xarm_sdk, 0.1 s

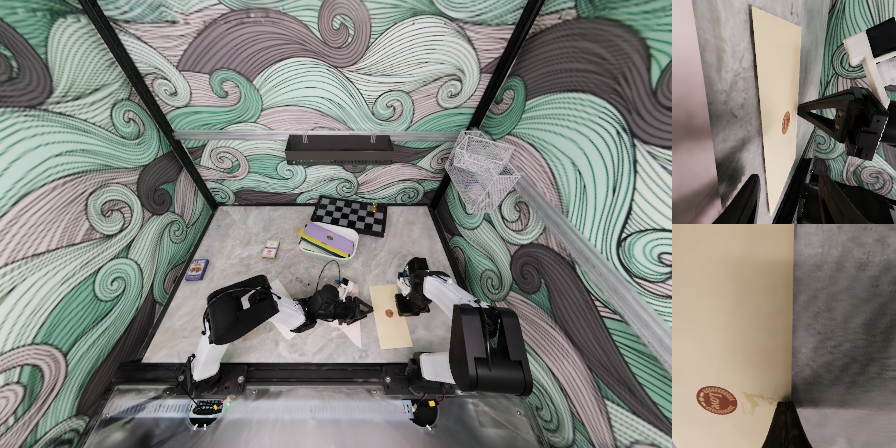R 198 -306 15, -1 7 -100, 7 -100 -7, 0. L 189 -169 40, 7 -93 -36, 4 -36 93, 44. Camera -59 -63 801, 65 0 -76, 0 -100 0
right.set_servo_cartesian([197.9, -306.1, 15.3, -175.9, 0.1, 3.9])
right.set_gripper_position(0)
left.set_servo_cartesian([188.8, -168.9, 40.3, 111.2, 0.9, 4.9])
left.set_gripper_position(410)

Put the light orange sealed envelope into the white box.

right.set_servo_cartesian([195.7, -298.0, 7.3, -169.7, 0.4, 6.3])
left.set_servo_cartesian([192.0, -180.8, 41.3, 110.3, 0.5, 3.9])
left.set_gripper_position(412)
